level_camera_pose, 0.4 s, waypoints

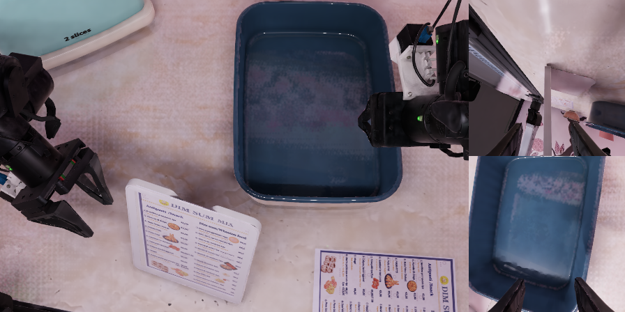R 205 660 322, -26 87 41, 96 22 14, 48. L -188 698 201, 56 71 -43, 32 29 90, 48. Camera 808, 0 93 38, 100 0 0
R551665331474587541596522514048 L453674300556571457532529590048

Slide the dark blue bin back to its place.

R559666342485586550599516502053
